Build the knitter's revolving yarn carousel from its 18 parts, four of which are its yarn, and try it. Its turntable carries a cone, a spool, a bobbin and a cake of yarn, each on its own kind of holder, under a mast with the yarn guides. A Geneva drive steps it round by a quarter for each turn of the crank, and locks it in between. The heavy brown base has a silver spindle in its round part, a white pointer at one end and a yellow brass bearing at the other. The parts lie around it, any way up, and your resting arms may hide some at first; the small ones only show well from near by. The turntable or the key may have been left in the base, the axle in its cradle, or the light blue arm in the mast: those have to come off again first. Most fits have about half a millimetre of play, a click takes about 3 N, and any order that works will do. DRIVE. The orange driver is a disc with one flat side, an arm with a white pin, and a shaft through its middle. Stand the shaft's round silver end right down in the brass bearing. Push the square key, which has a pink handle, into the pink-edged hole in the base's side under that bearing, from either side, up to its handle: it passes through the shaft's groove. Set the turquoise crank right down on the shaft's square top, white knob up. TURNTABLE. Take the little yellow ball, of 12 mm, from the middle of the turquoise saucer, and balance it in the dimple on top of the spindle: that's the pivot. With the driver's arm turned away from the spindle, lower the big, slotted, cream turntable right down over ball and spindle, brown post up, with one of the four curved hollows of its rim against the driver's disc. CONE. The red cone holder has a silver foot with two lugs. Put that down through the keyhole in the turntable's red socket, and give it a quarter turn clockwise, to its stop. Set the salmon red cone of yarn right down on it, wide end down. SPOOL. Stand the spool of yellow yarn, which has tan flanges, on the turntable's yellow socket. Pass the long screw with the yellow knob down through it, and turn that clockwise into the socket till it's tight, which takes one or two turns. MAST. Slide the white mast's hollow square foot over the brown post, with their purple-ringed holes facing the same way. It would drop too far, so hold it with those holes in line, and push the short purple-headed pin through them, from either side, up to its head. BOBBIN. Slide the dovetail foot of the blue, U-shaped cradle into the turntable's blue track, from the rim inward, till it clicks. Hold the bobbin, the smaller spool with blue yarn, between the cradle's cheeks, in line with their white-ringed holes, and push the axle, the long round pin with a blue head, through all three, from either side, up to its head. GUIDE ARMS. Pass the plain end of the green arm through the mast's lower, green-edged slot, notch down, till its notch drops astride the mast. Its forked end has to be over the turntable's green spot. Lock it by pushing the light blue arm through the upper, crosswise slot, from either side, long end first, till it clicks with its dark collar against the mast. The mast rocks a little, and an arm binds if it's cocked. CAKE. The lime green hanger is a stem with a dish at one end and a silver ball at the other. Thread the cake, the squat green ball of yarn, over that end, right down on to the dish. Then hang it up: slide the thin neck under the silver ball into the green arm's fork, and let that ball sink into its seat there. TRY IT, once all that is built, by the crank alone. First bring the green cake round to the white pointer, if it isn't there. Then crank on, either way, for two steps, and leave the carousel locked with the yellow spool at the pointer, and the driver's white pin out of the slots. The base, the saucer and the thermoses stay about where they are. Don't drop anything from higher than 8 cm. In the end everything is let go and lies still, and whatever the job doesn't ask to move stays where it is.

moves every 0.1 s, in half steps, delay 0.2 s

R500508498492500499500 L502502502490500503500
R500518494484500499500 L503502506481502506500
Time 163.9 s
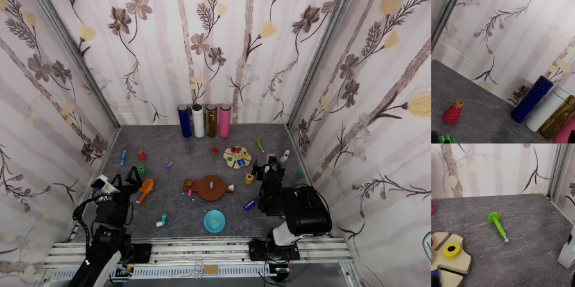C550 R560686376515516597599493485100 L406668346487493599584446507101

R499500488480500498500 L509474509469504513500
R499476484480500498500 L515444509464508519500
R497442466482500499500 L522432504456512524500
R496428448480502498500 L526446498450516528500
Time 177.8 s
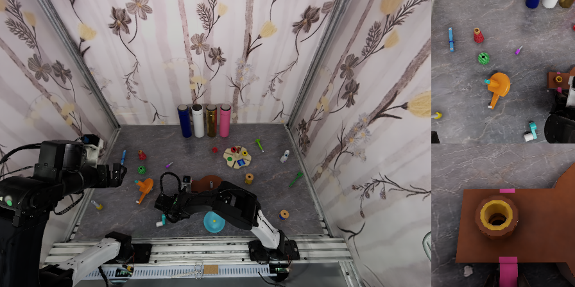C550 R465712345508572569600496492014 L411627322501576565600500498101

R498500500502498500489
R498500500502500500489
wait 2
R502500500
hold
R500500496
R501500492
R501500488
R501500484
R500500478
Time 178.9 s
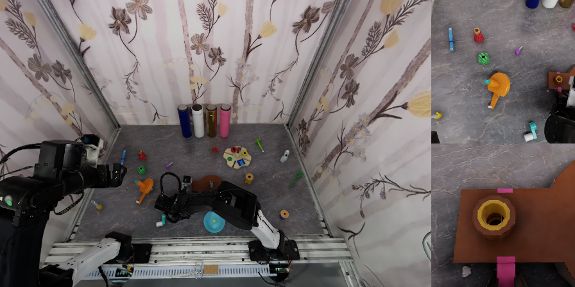C550 R465712345509571570600497491012 L411627322501576565600500498101

R500500476
R500500472
R501500468
R501500462
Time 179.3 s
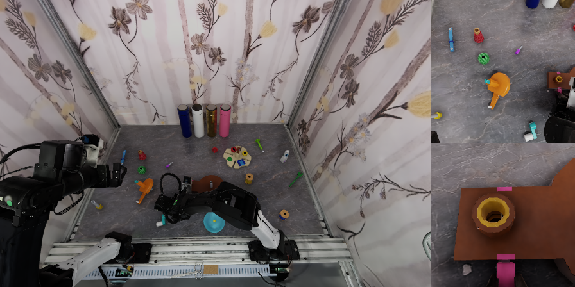C550 R465712345509571570600497490012 L411627322501576565600500498101

R500500458
R500500452
R498500448496496496490
R500500500500500500490
hold
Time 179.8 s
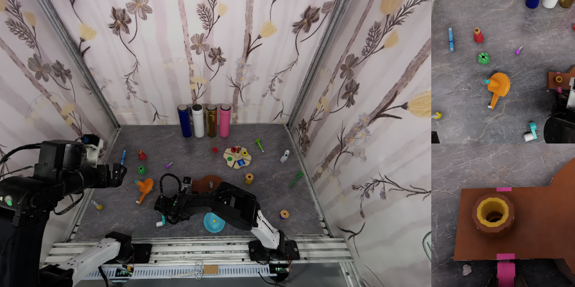C550 R465712345509570571599497490012 L411627322501576565600500498101

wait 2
R500500498496498500490
R502500498492498497490
R502500498492498497490
R500500496492496499490
R500500496492496499490
R500500496492498499490
R500500496492498499490
R500500496492498499490
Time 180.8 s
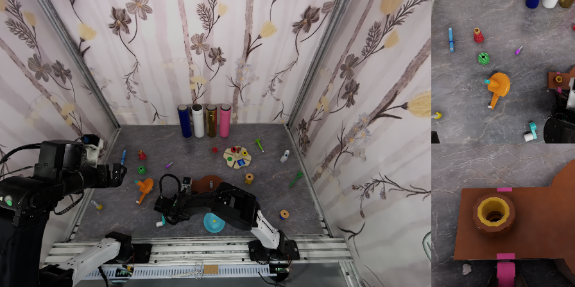C550 R465712345509570571599497491012 L411627322501576565600500498101

R500498496492498499490
R500498496494498500490
R500498496494500500490
R500498496
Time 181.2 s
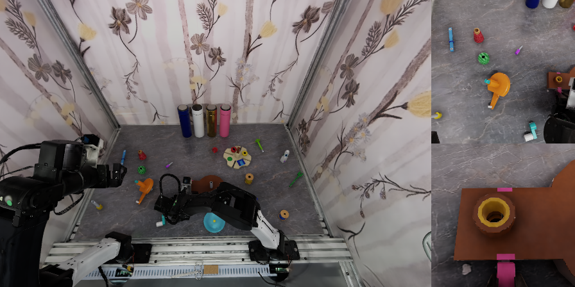C550 R465712345509570571600496491012 L411627322501576565600500498101

R500498496
hold
hold
hold
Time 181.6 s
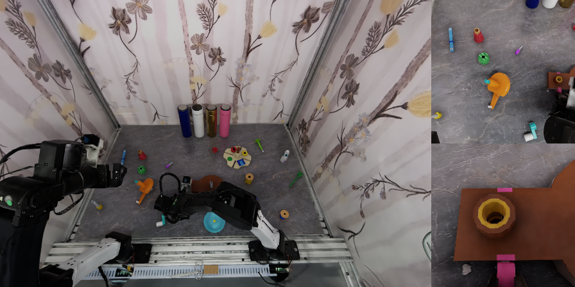C550 R465711345509571570600496491012 L411627322501576565600500498101

hold
R497500494502498502490
R495502490506498502490
R497504486
R500506482502498500490
R500506478
R500506474
R501506470
R501506466
R499506462
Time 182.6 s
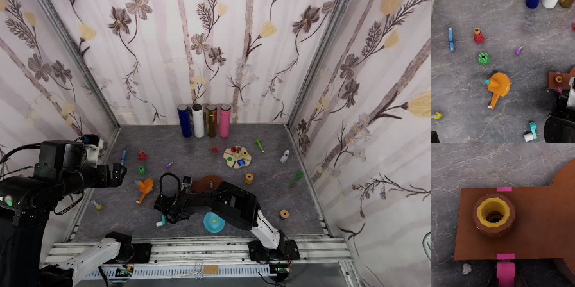C550 R465711344509571570599496490012 L411627322501576565600500498101

R501506466
R501506470
R500506472
R500506472
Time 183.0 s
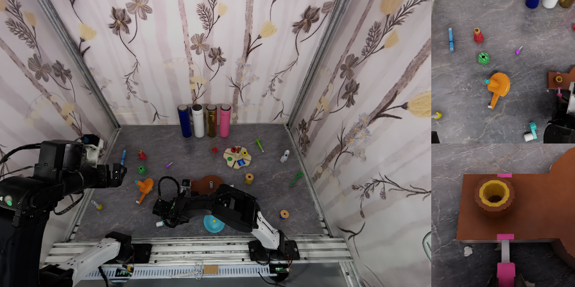C550 R464711341509571570600496491012 L411627322501576565600500498101

R500506472
R500506472
R500506472
R500506472
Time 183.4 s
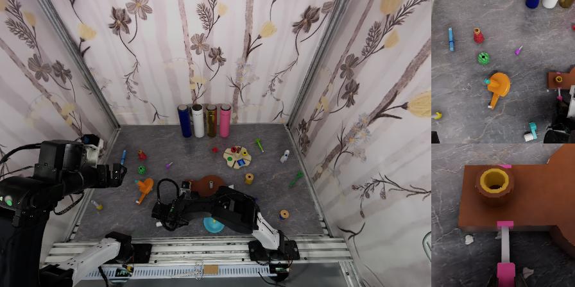C550 R464711338509571570600496491012 L411627322501576565600500498101

R500506472
R502504476504500500490
R502502480506500500490
R502502478
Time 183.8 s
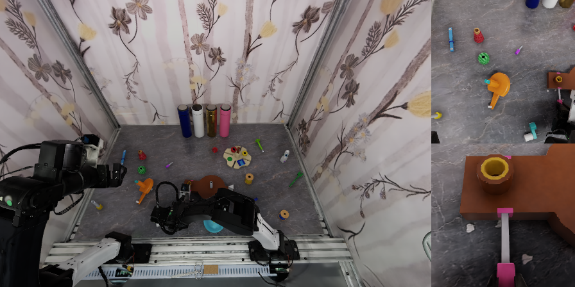C550 R464711335509571570600496491012 L411627322501576565600500498101

R502504478
R502504476
R502504476
R502504476
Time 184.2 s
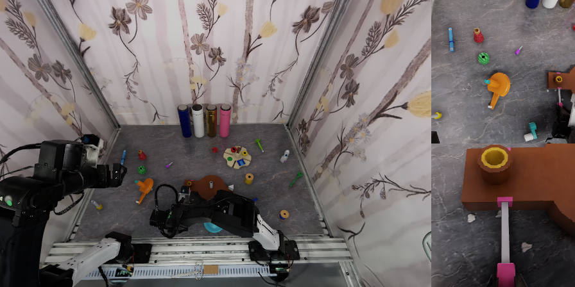C550 R464711333509571570600497491012 L411627322501576565600500498101

R502504476
R501500484506500497490
R503496490510500497490
R502494498512500497490
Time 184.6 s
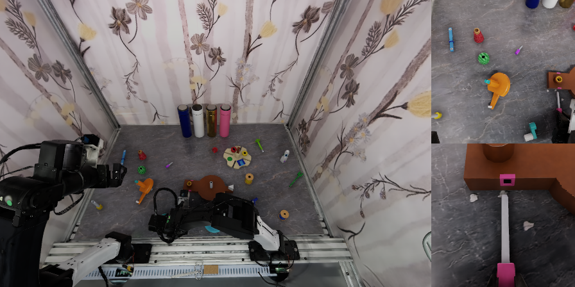C550 R463712328507573568600497492012 L411627322501576565600500498101

R500494504514500499490
R501494508514500499490
R501494510514502499490
R501494510514502499490
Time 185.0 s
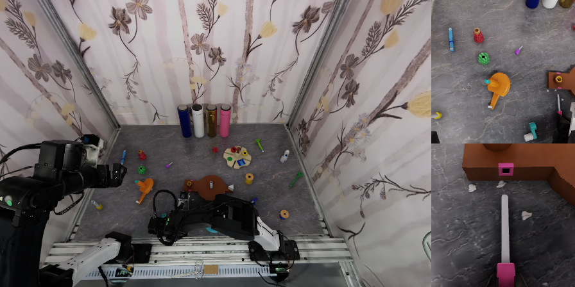C550 R463713326507574567600497493012 L411627322501576565600500498101

R501494510514500497490
R501494510514500497490
R501494510512500497490
R501496510510500497490
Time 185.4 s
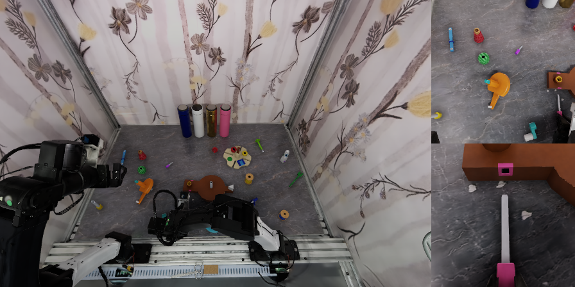C550 R463712326507573568600498492012 L411627322501576565600500498101

R501500508508500497490
R502502504
hold
hold
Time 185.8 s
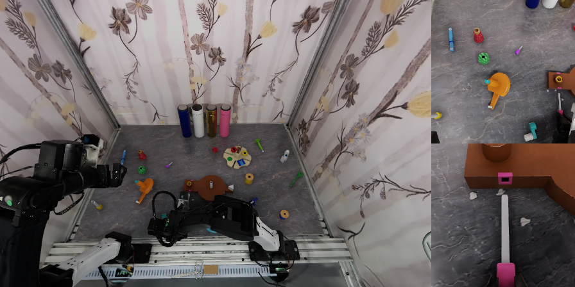C550 R463712327508570571600496492012 L411627322501576565600500498101

hold
hold
hold
R515490491 L506514504494502498460
R530482482498502500490 L509530511488506495460
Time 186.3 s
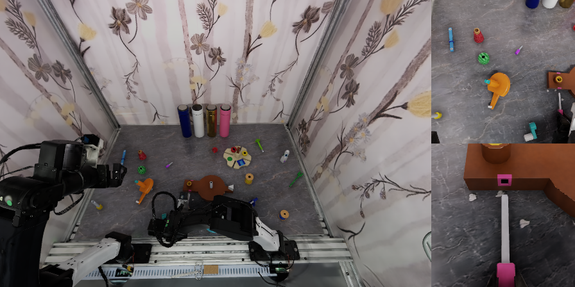C550 R463712327508569572600496492012 L411627322501576565600500498101

R553468470 L508554519479506492461
R569450462 L508570523473506490482
R574438460498504502490 L510574527471508490490
R577438462 L508578525471508486500
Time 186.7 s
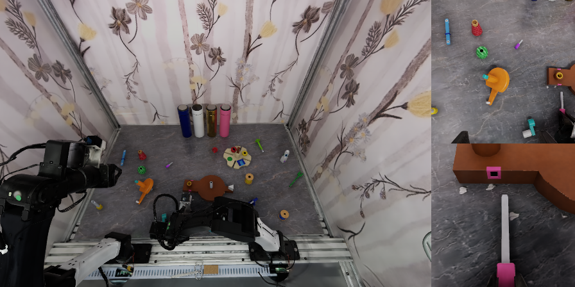C550 R467711324509569572600495492012 L411631323502580560600498499050

R585448465 L504576522473506484500
R589460469498502498490 L502572518475504482500
R595472472 L502568520478504480500
R596480476 L500566524478502476500
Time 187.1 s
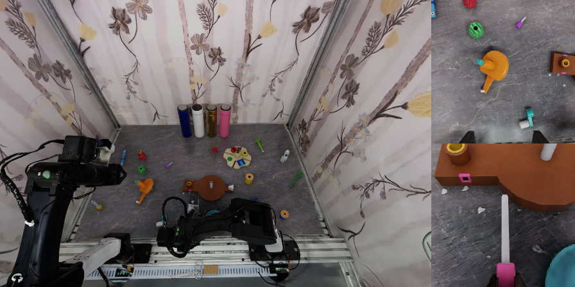C550 R477703318508569572600497492012 L410644327507589545600491502045

R596488480 L498564524480502476500
R567492488 L497566532480500474500
R539494493498500500490 L499568540482500472500
R520496498 L498560542484500473500
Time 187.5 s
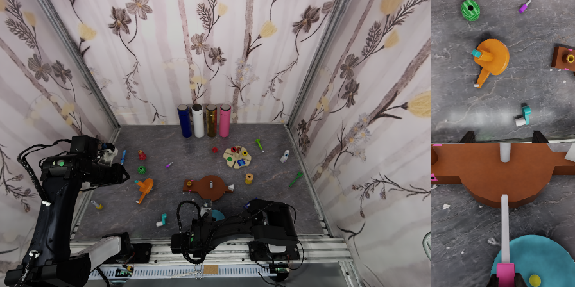C550 R489700315508569572600497492012 L408654331515593534598482507045

R516498497 L494564544484498471500
R514496497 L492562546487496469500
R512496497 L491562541487496469500
R510496499 L491568539487494469500
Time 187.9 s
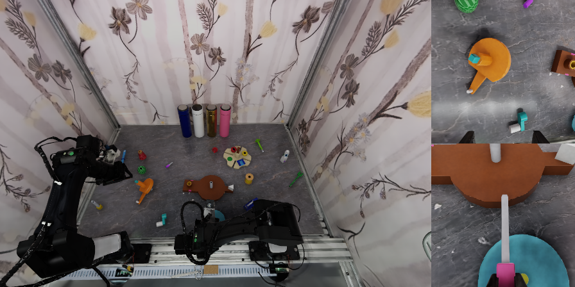C550 R491700314508569572600497492012 L405664338525593525595471514045

R508500499 L489570535489492469500
R506502499 L490568529488492471500
R504504498 L496546520492496477500
R502502498 L505540510494498479500
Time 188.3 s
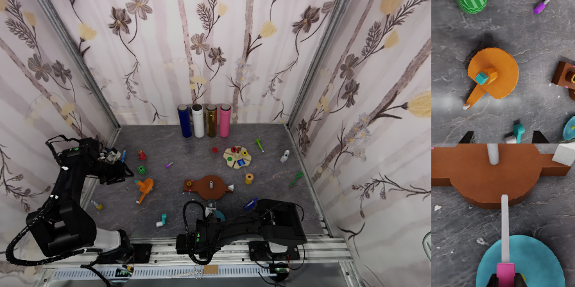C550 R492699314507569572600498492012 L401675345536591520589460523045

L512538503494498481500
L512542497490498481500
L512540495487498483500
L510532495489498485500
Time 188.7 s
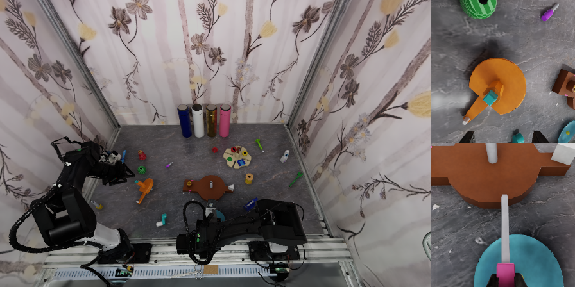C550 R493699314507569572600497492012 L400681348542589519585454527045

L511526493491498485500
L511524493491498487500
L513524491489496487500
L513524491489498487500
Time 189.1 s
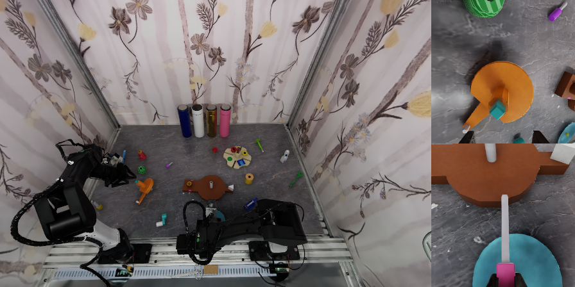C550 R493699314508570571600497492012 L400686349545588518583452528045

L513524489487496485500
L513518489489498487500
L513512487489498487500
L513508487491498489500
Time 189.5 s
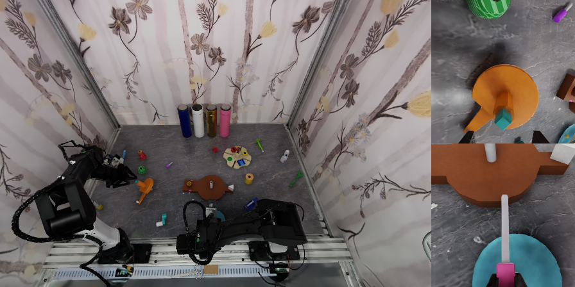C550 R493699314508570571600497492012 L399689349546587517582451530045

L513506487491498489500
L513506487491498489500
L513506485491498489500
L511506487491498491500
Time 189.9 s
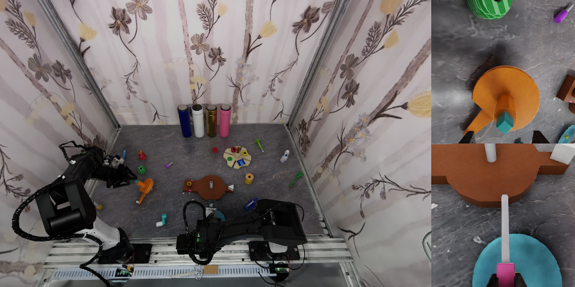C550 R493699314508570571600497492012 L400689349547587517581450530045

L509504489493500493500
L505500492494500496500
L502500494
hold
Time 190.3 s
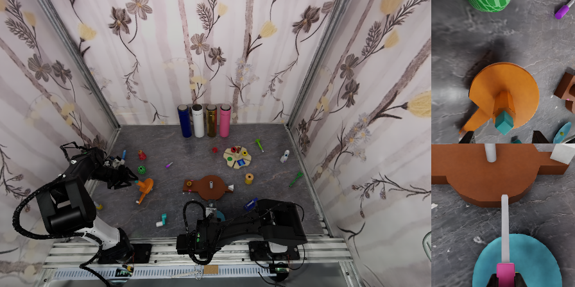C550 R493699314508570571600497492012 L401690349550585515579448532045

hold
hold
hold
L510516505
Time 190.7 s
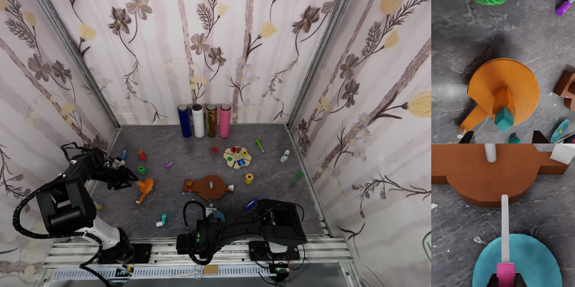C550 R493699314508570571600497492012 L401690348551585514579448533045

L519530508
L527540510
L525536512
L519530518
L513526517506498502500
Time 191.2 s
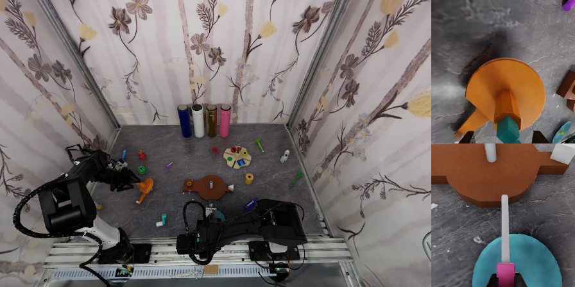C550 R493699314508570571600497492012 L403694347551585513579448533045

L511524517
L511522515
L511520515
L511518513
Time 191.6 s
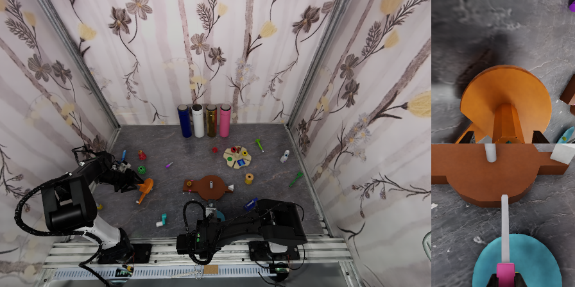C550 R493699314508570571600497492012 L405698348551585513578448534045

L513518511
L509514509
L507510509
L503506508
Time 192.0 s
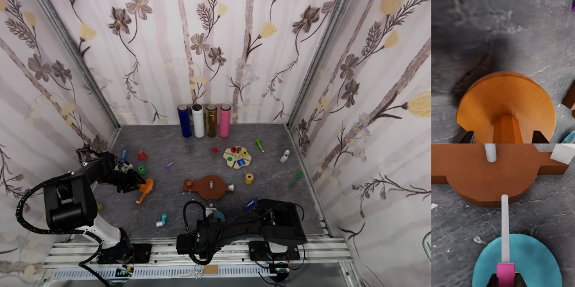C550 R493699314508570571600497492012 L407700349551585514578448534045

L503506506
L504504504
L504504504
L504504502
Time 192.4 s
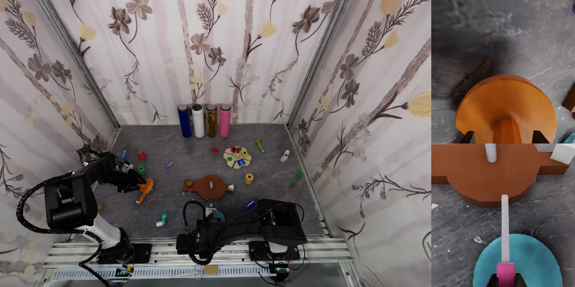C550 R493699314508570571600497492012 L407700350551585514578448534045

L502504500
hold
hold
hold
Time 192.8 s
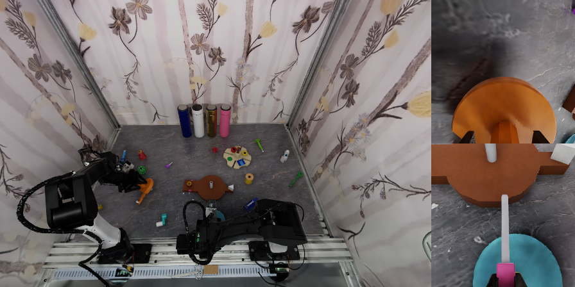C550 R493699314508570571600497492012 L408701350551585515579448533045

hold
R502486500500500496490 L500500500500500502460
R504472500499500494490 L500500500500500502460
R494446503498502496490 L500500500500500502476
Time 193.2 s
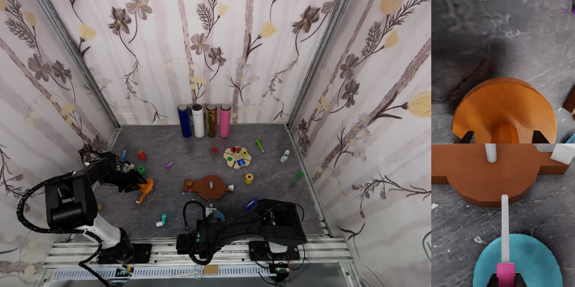C550 R493699314508570571600497492012 L408701350551585515579448533035

R488428505500504500490 L498500498498500502481
R490428505 L498500498498500502481
R487426509500506506490 L500494494496500502481
R487426513499508508490 L501486488494500501490
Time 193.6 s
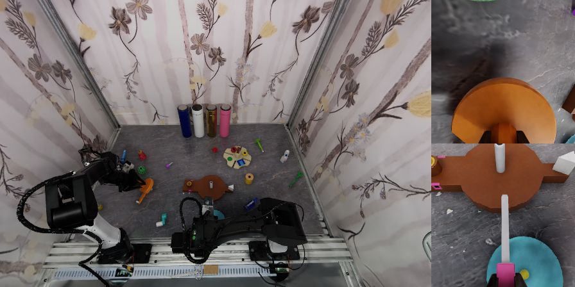C550 R489692314507570571600498492012 L408701350551585515578448533020

R481426514499508512490 L501480486492500501490
R487448509499506510490 L512458481487504511490
R500476504500504504490 L522434480486508519490
R508494501 L541420485491516531490
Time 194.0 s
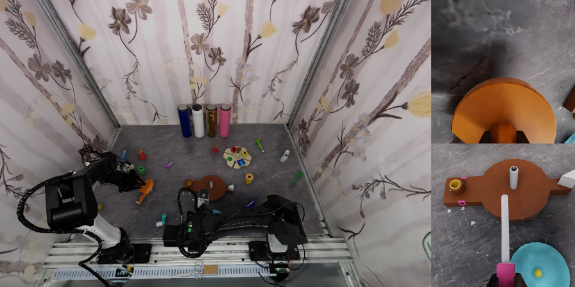C550 R484680316505570571599504490012 L408701349550586512579449534020

R508496501 L549418486497520540490
R506496500 L557428485502520544490
R504498500 L556438483504518547490
R502496500 L554446499510514543490
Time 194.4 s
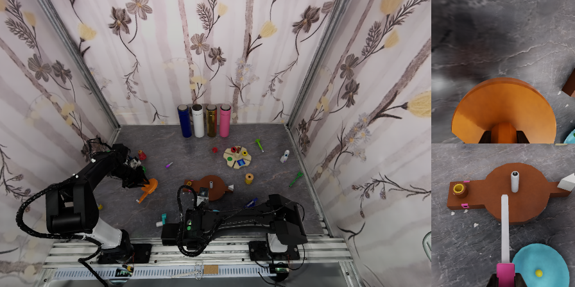C550 R484679316505570571599503490012 L417692347537593502590464525020

L555448519517512542490
L540454527517506532490
L543462538520504526490
L549476542518502522490
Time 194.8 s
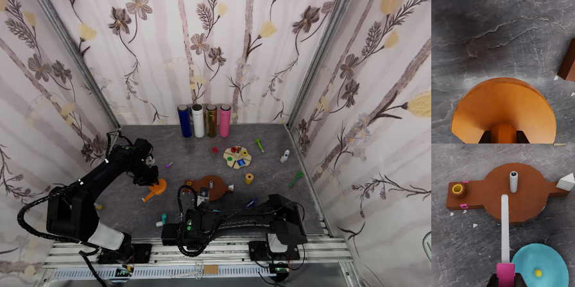C550 R484679316506570571599503489012 L430686345517598501598483510020

L560482547518504522490
L553480543519504516490
L557478543521504512490
L563478541523504510490
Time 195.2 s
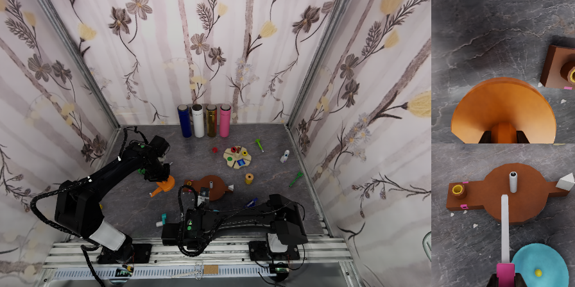C550 R484678316505570571599504488012 L440685348507600506600493502020

L571480544525504510490
L565480540523504508490
L553486535522502504490
L542490530518500503490
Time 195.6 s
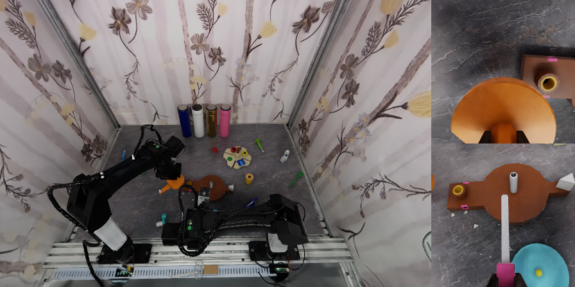C550 R484678316505570571599504488012 L451685350501599512600499495020

L538494527516500501490
L536492525516502501490
L534490525516502499490
L528486526516500497490
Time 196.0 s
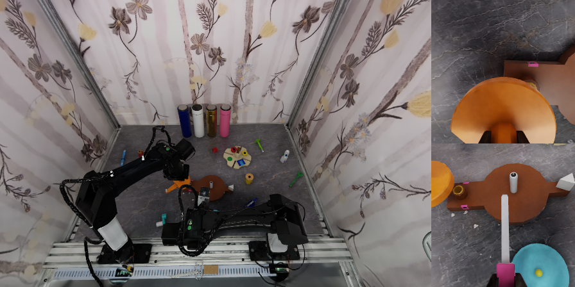C550 R484678316505570571599504488012 L457687350498599515600503492020

L526484528514500497490
L524484526514500497490
L526486524512500497490
L526486524512500497490
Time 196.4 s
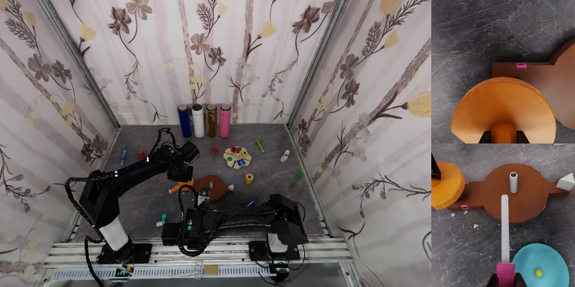C550 R484678316505570571599504488012 L461688350498599517599504489020

L520484524512498497490
L514482525512498497490
L510480525512498497490
L508480525512498497490
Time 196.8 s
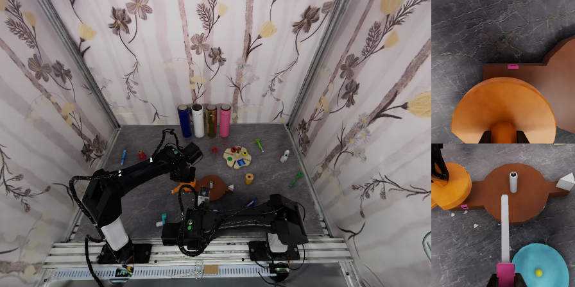C550 R484678316505570571599504488012 L463689350498598518599504488020

L508480525512498497490
L508480525510498497490
L508482521510498497490
L505486516506498499490
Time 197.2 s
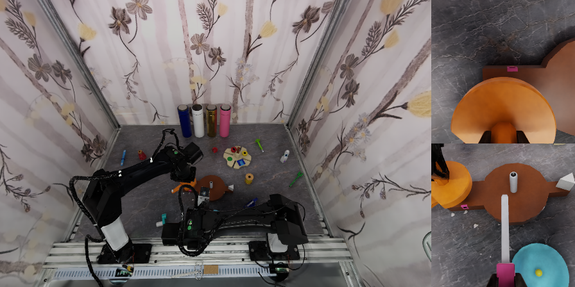C550 R484678316505570571599504488012 L463689351498598519599504488020

L501496508
hold
hold
L496502498
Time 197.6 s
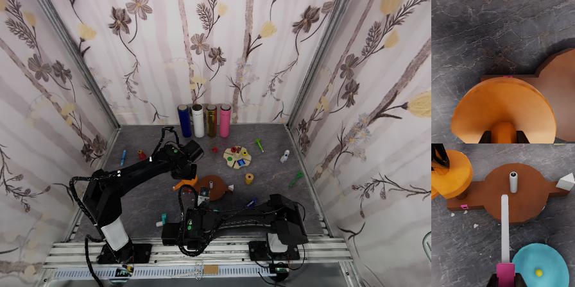C550 R484678316505570571599504488012 L465687353499597523599503489020

L496502496
L498502496
L498502496
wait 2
L498502498500500498490
L496502500
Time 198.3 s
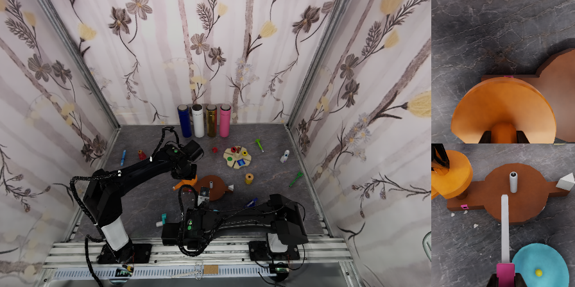C550 R484678316505570571599504488012 L465687353499597523599504489020

L498508500
L498514498
L498520498
L498516498
L500510500
L502504500
L500504500
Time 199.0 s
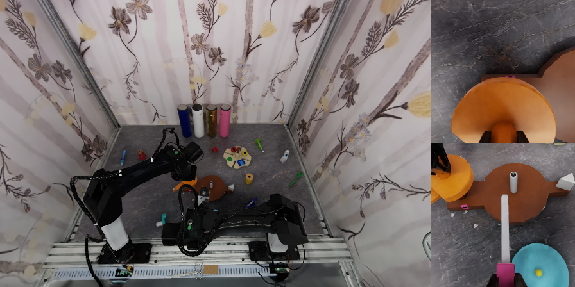C550 R484678316505570571599504488012 L464689353499597522599504489020

L500506498
L500506498
L498504498
hold
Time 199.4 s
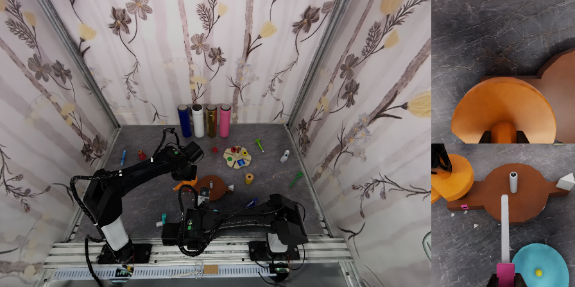C550 R484678316505570571599504488012 L464689353499597523599503489020

hold
L502494500
L500494500
L500494500
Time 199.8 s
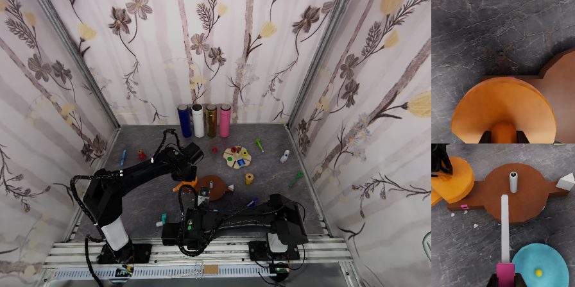C550 R484678316505570571599504488012 L464690353499597523599504489020

L500494500
L500494500
L500494500
L500494500
L498494500
L498496500
L500498500
hold
